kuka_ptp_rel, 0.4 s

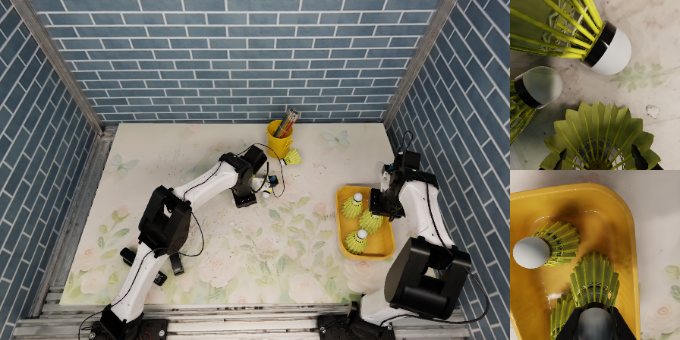R joints -19 88 69 -58 0 -7, 297 -408 121, 20 -6 -98, -21 -98 2, 25. L joints -39 138 117 -58 -3 37, 404 -7 24, 17 -7 -98, -95 -26 -15, 49. Camera -107 -22 926, 57 -2 -82, -2 -100 1

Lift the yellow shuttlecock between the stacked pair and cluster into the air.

R: PTP_REL {A1 0.32, A2 -0.02, A3 -0.02, A4 0.07, A5 0.25, A6 0.27}
R: GRIP(43.2)
L: GRIP(42.5)
